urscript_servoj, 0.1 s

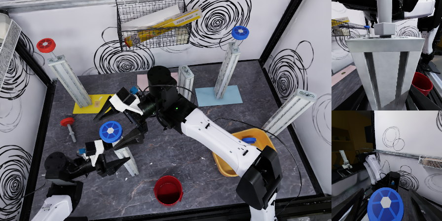R joints 45 117 107 11 -84 0, 229 156 387, -62 78 0, 78 62 2, 91. L joints -1 60 14 48 69 -1, 235 147 230, 36 -93 2, -93 -36 -1, 61. Camera 15 4 865, 50 1 -87, -1 -100 -1
servoj([0.7824, 2.0461, 1.8758, 0.1940, -1.4664, 0.0019]) # right
rq_move(4) # right
servoj([-0.0137, 1.0471, 0.2400, 0.8403, 1.2037, -0.0249]) # left
rq_move(88) # left

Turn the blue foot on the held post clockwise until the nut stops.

servoj([0.7734, 2.0518, 1.8812, 0.1742, -1.4868, -0.0013]) # right
rq_move(1) # right
rq_move(148) # left
